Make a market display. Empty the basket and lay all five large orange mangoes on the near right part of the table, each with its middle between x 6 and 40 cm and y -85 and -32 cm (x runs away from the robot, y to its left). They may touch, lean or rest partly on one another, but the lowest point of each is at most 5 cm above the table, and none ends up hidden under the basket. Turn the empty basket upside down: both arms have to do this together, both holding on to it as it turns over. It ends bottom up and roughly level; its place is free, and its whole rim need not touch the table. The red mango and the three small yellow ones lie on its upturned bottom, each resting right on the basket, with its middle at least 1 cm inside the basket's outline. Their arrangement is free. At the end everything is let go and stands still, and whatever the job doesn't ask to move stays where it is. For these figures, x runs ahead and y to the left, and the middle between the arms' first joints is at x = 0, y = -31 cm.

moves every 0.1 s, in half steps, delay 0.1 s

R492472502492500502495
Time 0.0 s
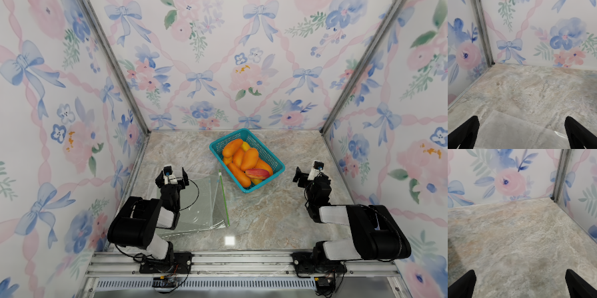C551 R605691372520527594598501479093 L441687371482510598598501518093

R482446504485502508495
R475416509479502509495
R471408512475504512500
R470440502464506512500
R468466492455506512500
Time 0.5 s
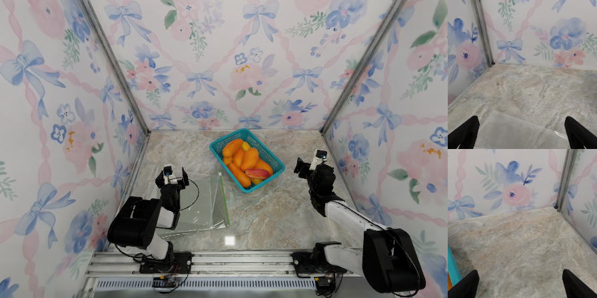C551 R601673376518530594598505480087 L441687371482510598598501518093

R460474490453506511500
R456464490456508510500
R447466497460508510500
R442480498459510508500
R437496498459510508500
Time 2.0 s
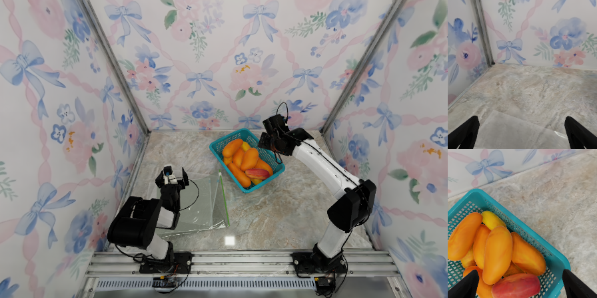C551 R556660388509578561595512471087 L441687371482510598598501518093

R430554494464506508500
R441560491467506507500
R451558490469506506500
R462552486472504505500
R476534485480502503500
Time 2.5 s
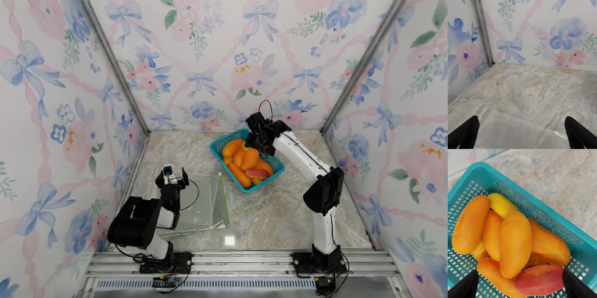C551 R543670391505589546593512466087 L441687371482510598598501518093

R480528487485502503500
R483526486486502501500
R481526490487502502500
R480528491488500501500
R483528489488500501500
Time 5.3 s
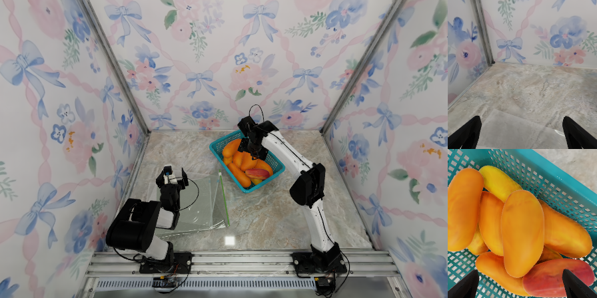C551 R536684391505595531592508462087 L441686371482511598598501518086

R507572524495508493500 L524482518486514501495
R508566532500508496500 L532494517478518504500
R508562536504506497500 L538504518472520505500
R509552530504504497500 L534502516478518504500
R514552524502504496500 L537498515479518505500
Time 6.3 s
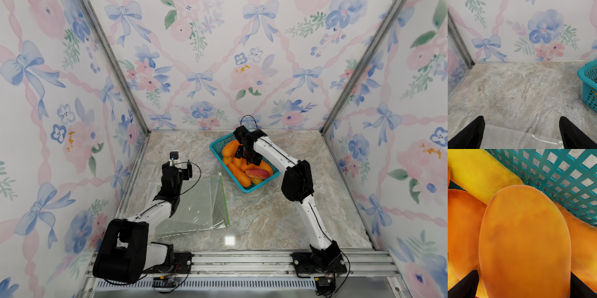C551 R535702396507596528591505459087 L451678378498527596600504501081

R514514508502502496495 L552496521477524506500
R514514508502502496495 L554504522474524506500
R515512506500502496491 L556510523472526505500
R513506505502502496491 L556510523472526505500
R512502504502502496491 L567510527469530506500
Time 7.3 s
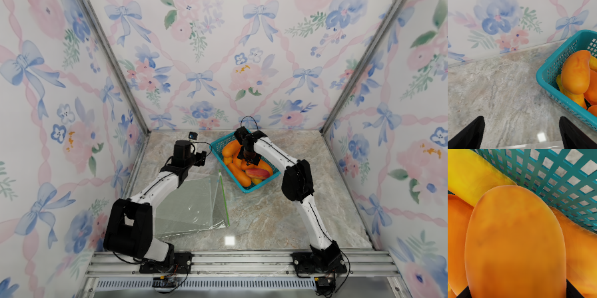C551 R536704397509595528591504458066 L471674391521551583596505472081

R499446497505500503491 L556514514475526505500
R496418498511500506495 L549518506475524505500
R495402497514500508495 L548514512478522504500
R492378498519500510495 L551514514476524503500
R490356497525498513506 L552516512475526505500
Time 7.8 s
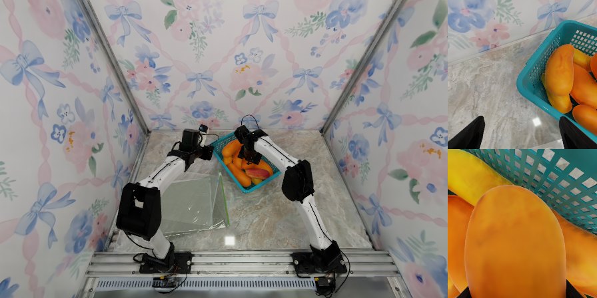C551 R537701396510595529591503458065 L480675397530562573591503460081

R491354500526498514500 L551514511476524503500
R492354498528496515500 L557518513473528504500
R492358498528494515500 L563522514468530505500
R499362493528492515500 L574526519465534506500
R505362491527490512500 L576532516462536507500
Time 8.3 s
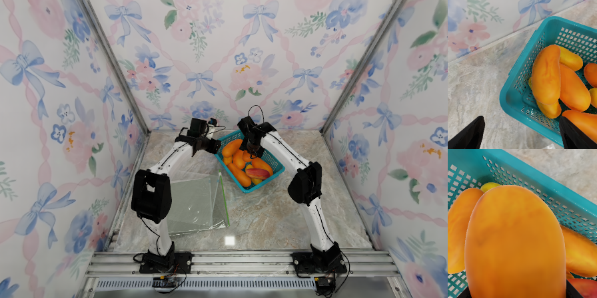C551 R537683397504592540590514459065 L490675405538570560585499448081

R528376481517490507500 L575544509458538507500
R546396473506488501500 L572552502456538506500
R569422465496488495500 L547548484463528505500
R582436458490488493500 L523544465470520504500
R581442451489486494500 L505532453475512505500
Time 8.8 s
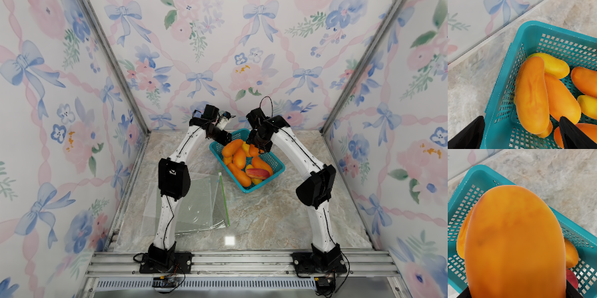C551 R547668395504590543592514462065 L503680413545580540574491434081

R576452443487484495500 L503512470486508501500
R575462441484482496500 L506504481491506500500
R574470442483482498500 L508504486494506499500
R573474444482482499500 L507504490496506498500
R572474443486482501500 L506506494
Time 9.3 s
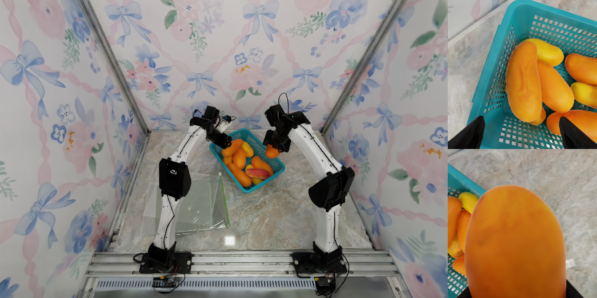C551 R565666388509594533594504465065 L503680409545582534573488432081

R569472444491482504500 L504508497
R567470443494482506500 L501508498
R566468449499482506500 L500508500
R564466457505482507500 L500506500
R562470461507480508500 L500506500
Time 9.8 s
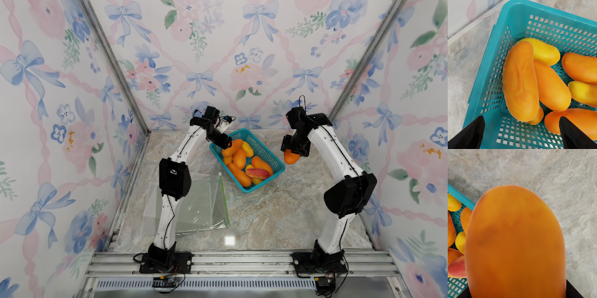C551 R583665378509596526595499468065 L504681409546582533572488431081

R561472463507480508500 L500504500
R561472467510480507500 L500504500
R560472469510480507500 L500504500
R558474468510480507500 L500504500
R560472469510478507500 L497504501
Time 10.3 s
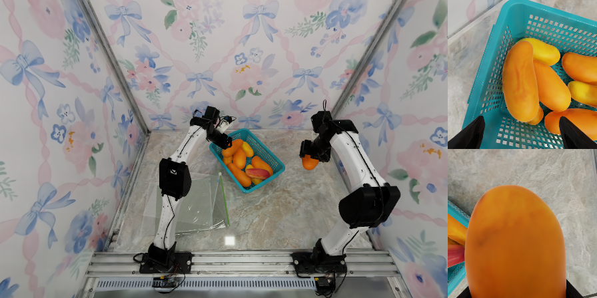C551 R601665371508597525596500472065 L504681409546582533572487431081

R558474468510478507500 L499504502
R558474468510478507500
R557476467510478507500
R554476468510476507500
R554478468511476506500
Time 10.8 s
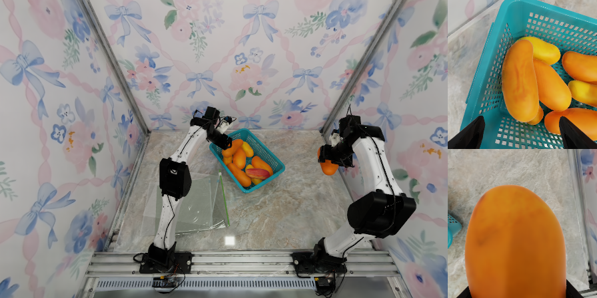C551 R617665365506597525597500475065 L504682408546583533572487431081

R554478468511476506500
R552486467511476506500
R551492469511476506500
R545508472511476506500
R539518478511476506500
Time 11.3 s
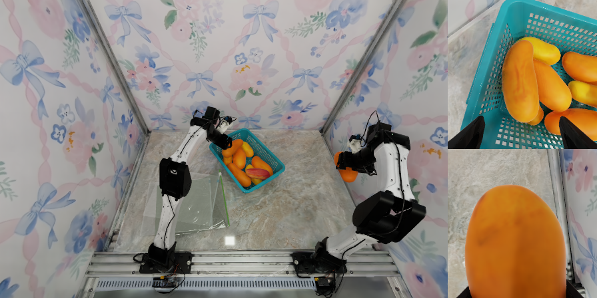C551 R635667356504597524598501480065 L504682409546582533572487431081

R526536489513476505500
R517546498514476503500
R509552505516478504500
R504552514518480501500
R500554521521482500500
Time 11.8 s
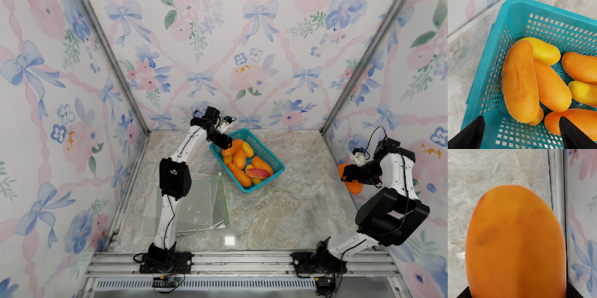C551 R642680351499598521599503487065 L504681409546582533572487431081

R496556525521482500500
R495550527521484500500
R496538528521486500500
R495530529520488502500
R495514527517490502500
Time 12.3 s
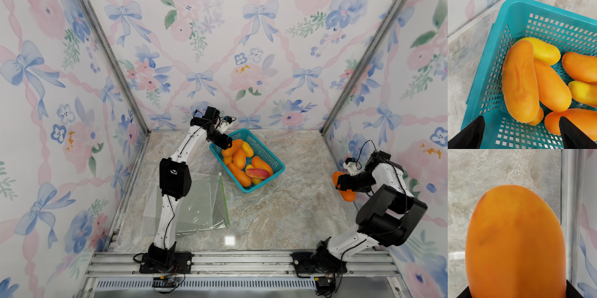C551 R642696350499597523600503493065 L504681409546582533572487431081

R493512526514490503500
R490516522513492505500
R488520518511492506500
R485520515510492507500
R487514516510492507500
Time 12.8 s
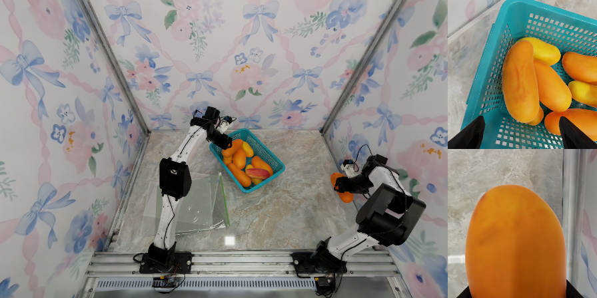C551 R643700351500597525600501495065 L504682409546582533572487431081

R487512516510492507500
R487512516510492507500
R485512515507492508500
R485508515507492508500
R485502515507494508500
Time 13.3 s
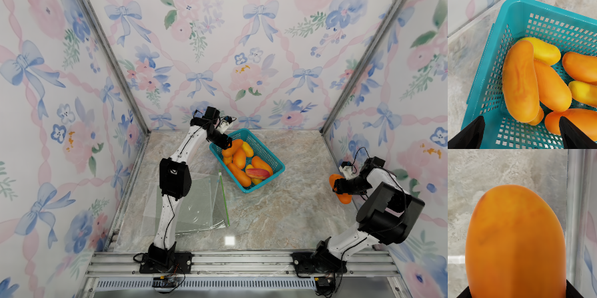C551 R643704352500597526600501496065 L504682409546582533572488431081

R483498514510494507500
R484496512509494509500
R483494511507494508500
R484492512507494508500
R487492511508494507500
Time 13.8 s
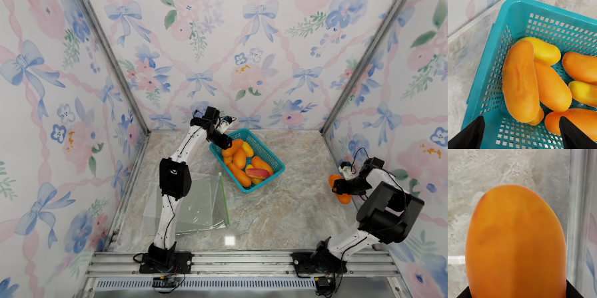C551 R643705352499596527600502497065 L504682409546582533572488431081

R488492509506496506500
R493494505
R498494504
R499496502
R502496501
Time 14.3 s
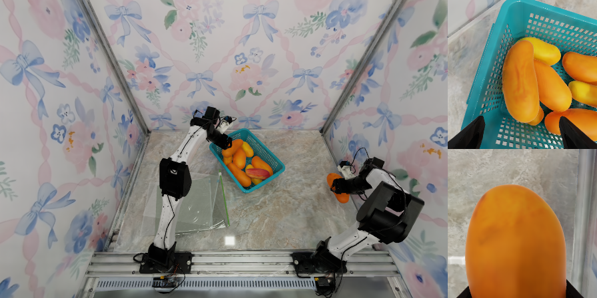C551 R641704353495595529600505499065 L504682409546582533572488431081

R502496501
R502496501
R502496501
R503496499
R503496499
R502496501
R502496501
R502496501
R504518500 L511526508500498504500
R504542500499498497500 L524550515501498507500
R504552500 L533574523501496510500
R500560496 L540582526501498510500
R498552495 L538574530503498506500
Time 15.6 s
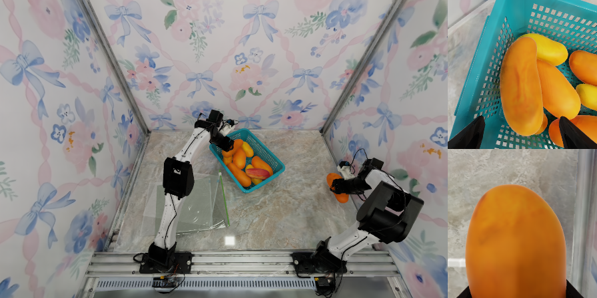C551 R642707354496595531600504500065 L508692411542585532572490432081

R498540495 L535564537
R498530495 L526540537507496499500
R498528492 L523520533508496498500
R497528489495500502527 L515502522508498498500
R495528488495500502527 L514490517506498497500
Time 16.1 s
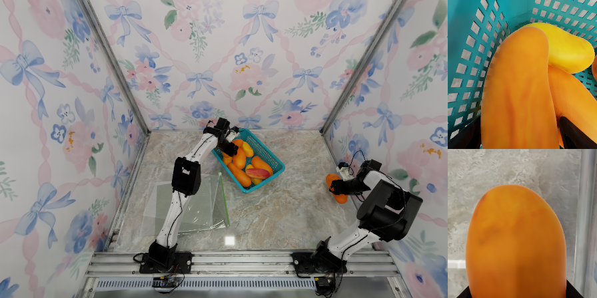C551 R642709355497595531600503500075 L512705415540586532573491432081

R495524488495500502516 L509490512506498497500
R497514494 L506490510
R501502498 L505492507503500499495
R502494501 L503494504503500499495
R502464496 L503494504503500499491
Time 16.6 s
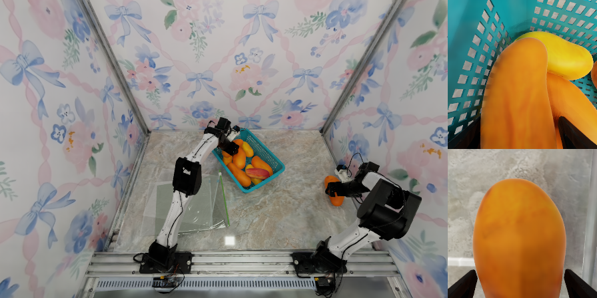C551 R642712353496596529600504500091 L513704416541585534573492432078

R504434493 L500496500500500500491
R506416494 L501496498500500500491
R508392498 L501496498500500500491
R504384493 L499496497500500500491
R499406490 L501496498500500500491
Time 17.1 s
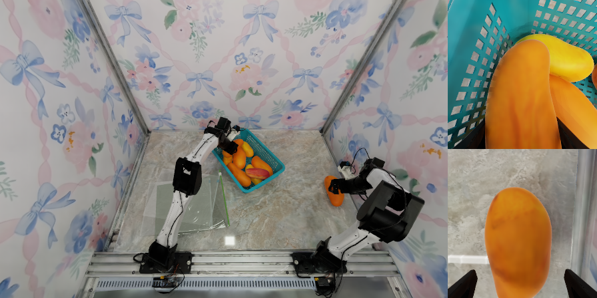C551 R643703353496596529600504500091 L513704417541585534573492432063

R492424489502502501500 L499496497500500500491
R489438487 L499496497500500500491
R487436491 L499486497500500500495
R488426498506502501500 L499476497500500500495
R479430505507502499500 L501446494505500496495
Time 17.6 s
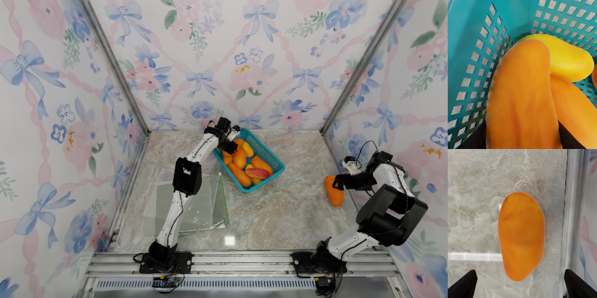C551 R642693352495596528600505500091 L513704417541585534573492432060

R471438507507504499500 L502418492510500494506
R466450509506504501500 L502408492515500492500
R462454511506504501500 L503380490519500490500
R464454512506504501500 L505364496522500489500
R468454512507506499500 L506370501522502489500
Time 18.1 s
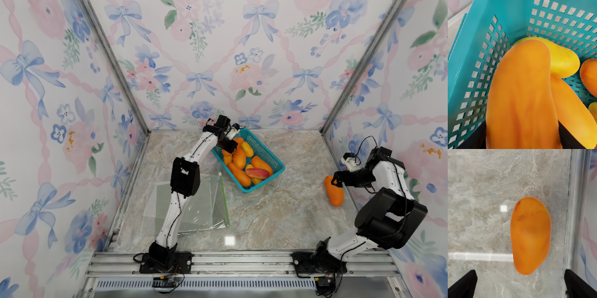C551 R638688353495596529600505501091 L513696414542583536573493433060

R464452517507506499500 L504378500522504489500
R457454520508506498500 L504380497522508489500
R451454524510506499500 L507386470514510491500
R447456522510508499500 L514388449507512495500
R447458522510510499495 L519402424500514500500
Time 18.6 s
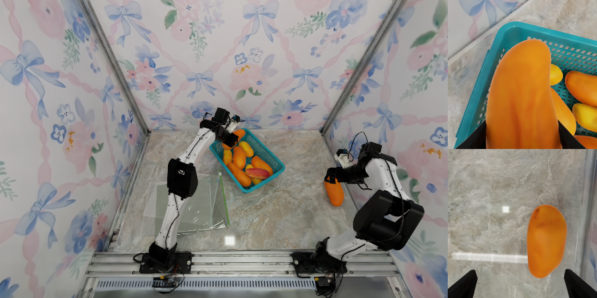C551 R630686357494595529600506502091 L513682414545579542573495431060

R447462522510510499495 L523418410496516503500
R447468522509510500494 L524438401491516504500
R447470522509510500500 L517456400487516507500
R446474523509510500500 L511472399486514509500
R446474525510510499500 L509482400486514509500
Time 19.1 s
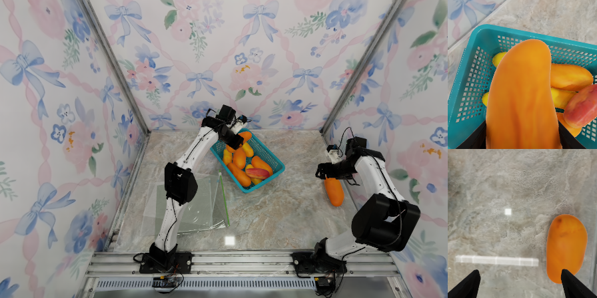C551 R618683361494595531600506501084 L520671397546582533566493426060

R444474524510510499500 L509482398493512505500
R443474526510510499500 L512474402499512502500
R446474525511510501500 L513468409504510497500
R445474527511512501500 L518460421510510494500
R444474529511512501500 L520464425511508492500
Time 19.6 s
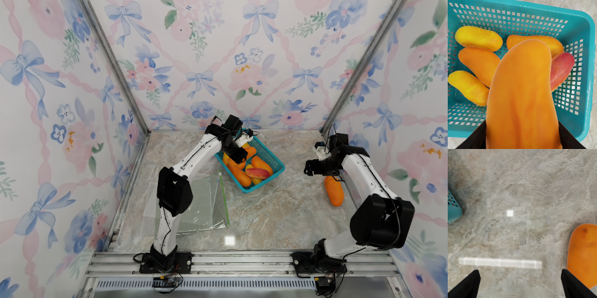C551 R607683365494595532600506502084 L522673378544587522560490421060

R443476530512512499500 L520468429510508494500
R440476536512510499500 L521470427510508494500
R440476540511512501500 L521472427510508494500
R443478542511512501500 L518474428508506493500
R440478543512512502500 L519474426508506493500
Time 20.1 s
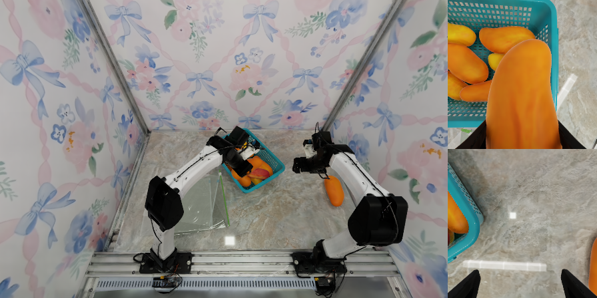C551 R593683369494594533600506501084 L526672360546587520554491416060

R439476542512512502500 L519474426508506493500
R438476544512512502500 L517476427508506493500
R434474546512512502500 L518476425506506494500
R434476546512512502500 L518478425506506494500
R435476544512510502500 L518480428506506494500
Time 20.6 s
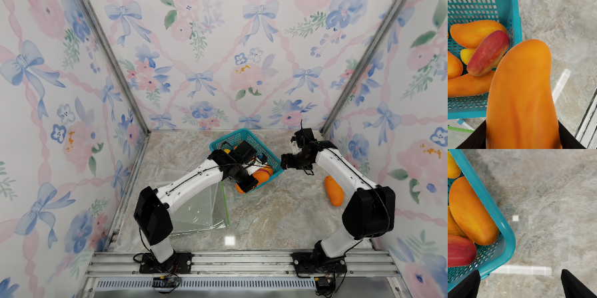C551 R580683374494593535600506500084 L530671343548586517548491413060

R433476544512510502500 L516486424506506494500
R431476544512512502500 L517490423506504494500
R431476544512512502500 L517490427506504494500
R429478543512512502500 L517496430506504494500
R430478542512512504500 L517502434506504494500
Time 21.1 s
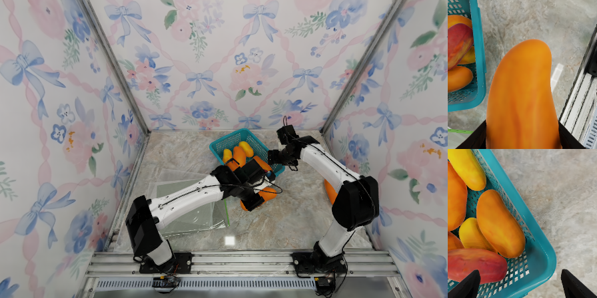C551 R565683381494592538600506500084 L534672324549586514540492409060

R429478543512512504500 L515516438506504494500
R427478542510510503500 L516524441504504493500
R426478540510510503500 L516536454505502491500
R425482537509510500500 L516544466505502491500
R426482533506510501500 L514554483506504489500
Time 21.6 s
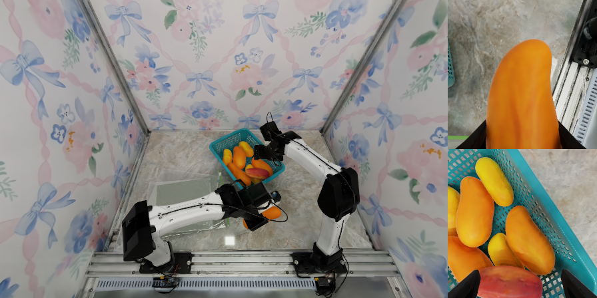C551 R551682388493591541600508499084 L536680310548587510535491407060

R426484533506510501500 L515556497507506488500
R431486531506510501500 L516554504507506488500
R441488525504510500500 L519544508507506488500
R451488519504510500500 L522536510507508488500
R474486511503510499500 L520524509506506489500
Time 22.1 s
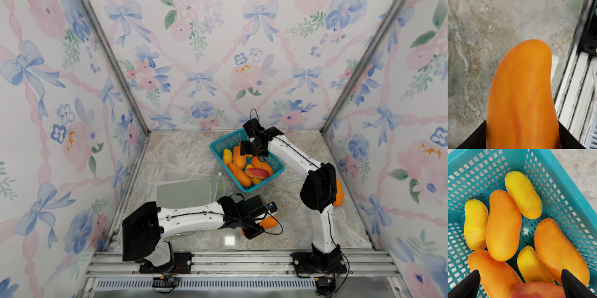C551 R535682394493590544600509498084 L536694308549587510533492406060

R480486507504510497500 L517524507504508493500
R482486508504508497500 L513520505502508492500
R478486511504508500500 L512522504501508494500
R477490508504506500500 L506524501500506496500
R481490506503506499500 L507522504502506496500
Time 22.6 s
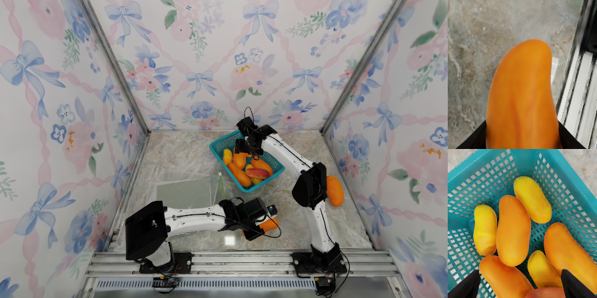C551 R531682396494589544600509497084 L537699308552585509530492405060

R480490507503506499500 L506520506
R480488507504506500500 L506520506
R481490506503506499500 L504520505
R487490502503506499500 L503514506
R492490502503506499500 L503508506
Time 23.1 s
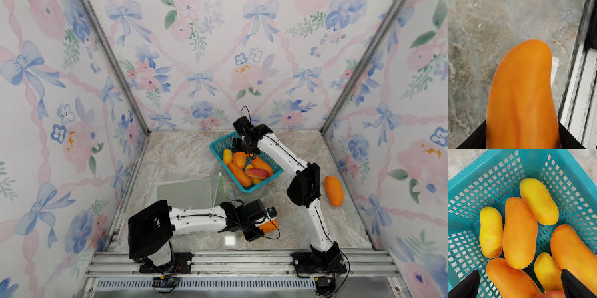C551 R527682398494589545600509496084 L537702308552585509528493404060

R499492497503506499500 L503504506
R500490500503506499500 L503504506
R497490501504506500500 L502504505
R497488501504506500500 L500504504
R497490501 L499504502
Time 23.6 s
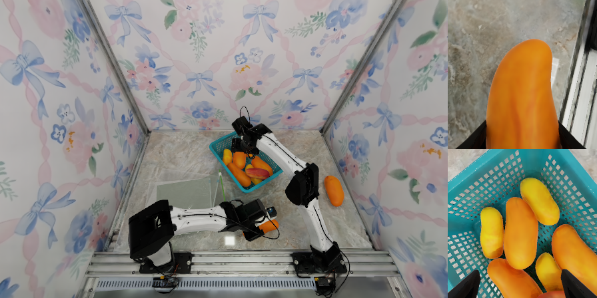C551 R527682398495589545600508495084 L538703308553584509528493404060

R497490501
R499490502
R501492503
R501494503
hold
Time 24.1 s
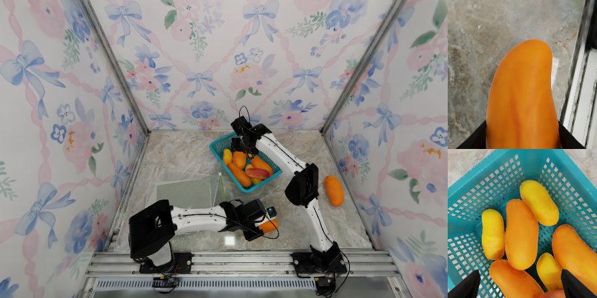C551 R526681398496589546599508493084 L538703308553584508527493404060

hold
R499522506496494500500 L500522500500502500500
R498548512493490501500 L500544500500504500500
R498576521488486501500 L498550499
R495602527487482500500 L503540499
R498610524485484499500 L510516503
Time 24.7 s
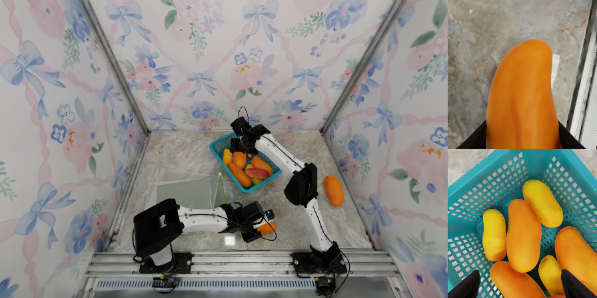C551 R525686400494589545600509497084 L536712308551586507526492404060

R500612525484484500500 L514500503501500494500
R495604527487484502500 L510496503
R493592526489484503500 L506498501
R492584527494488503500 L504498500501500498525
R491576529495490504500 L504496500501500498525
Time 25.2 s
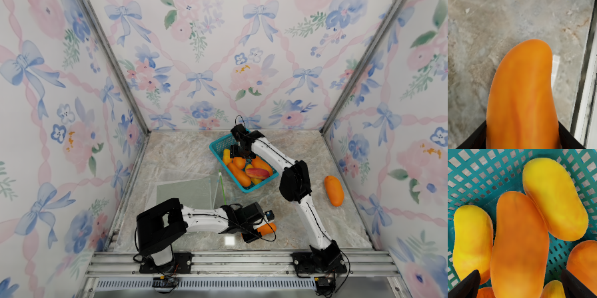C551 R525703403493593537600507501084 L537712308553585507525492404064

R489556528500492504500 L502496501501500498516
R492542527502494505500
R496528520502496505500 L500494500
R496520516500496504500 L500492500
R497518514500496504500 L500492500
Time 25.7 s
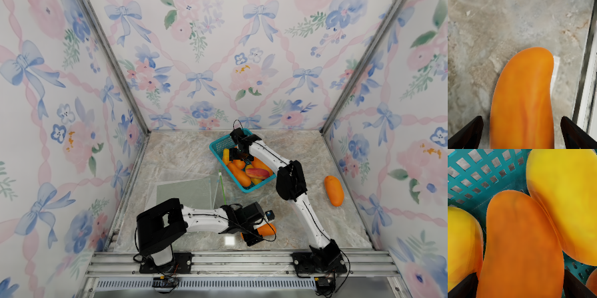C551 R524711406493593536600507503084 L538712308553584507525492404084

R499518511498496504500 L500492500
R501518507498496504495 L500492500
R501516507498496504495 L500492500
R502516505498496504491 L500492500
R503516504498496504491 L500492500
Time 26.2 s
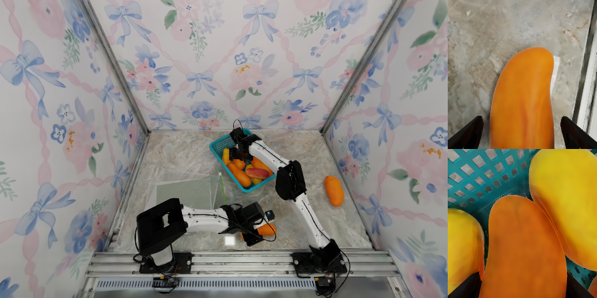C551 R524712407491593537600508503079 L538712308553584507525492404084

R501514503497498501491 L500492500
R501512498497498501491 L500492500
R500510496498498499491 L502492501
R501506494498498499491 L504490502
R501494494498500499491 L504490500
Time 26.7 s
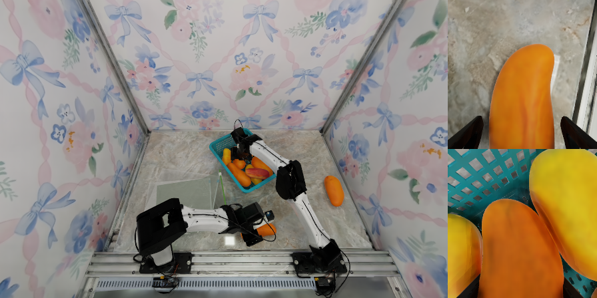C551 R524713408490592537599509505065 L537712308552585507526492404084

R501484494498500499495 L504492500
R502454492502500501495 L504494502
R504426488505500503495 L504496502
R505408487509500505506 L504498502
R506380485512500507500
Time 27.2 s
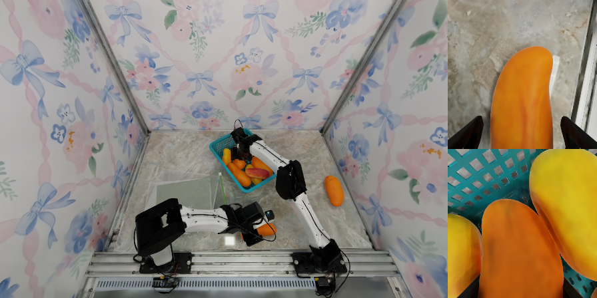C551 R524712408490592537599509505065 L537711308553584507525492404084

R506354485516500509500
R502348492519500510500
R503346490519500510500
R505350487519500510500
R506366485516500509500
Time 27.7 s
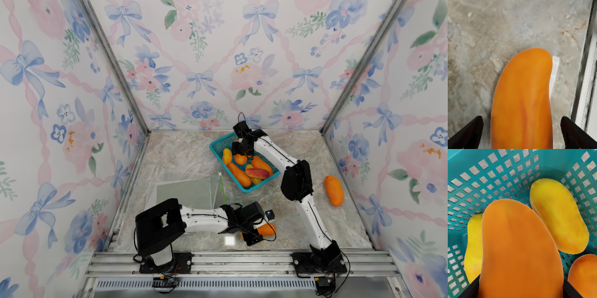C551 R525696407486590542599513506065 L538711308553584507525492404084

R506358485519500510500
R507350488523500512500
R528356474516500509500
R548368458508502502500
R567394443497502496500
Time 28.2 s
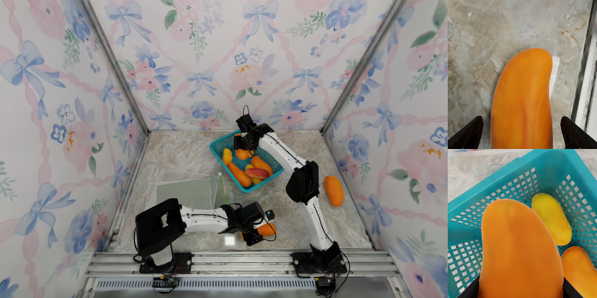C551 R526680405483586548599516507065 L538711308553584507525492404084

R582422433490502493500
R583446431487502491500 L496470500
R577454433488500493500 L488442501
R560452444491500495500 L486426501
R559450441493498496500 L484414500501502503500
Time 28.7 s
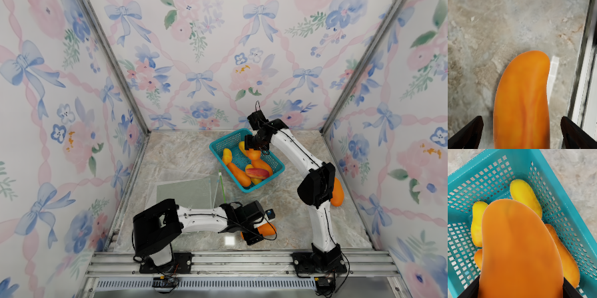C551 R539676396488591540599511504065 L538706309554584508525493404084

R563448438493498496500 L479420498501504507500
R553452444495498497500 L474452493498504512500
R560450444 L472454494499506515500
R564454441 L472450494502510517500
R574456431 L477444517505512516500
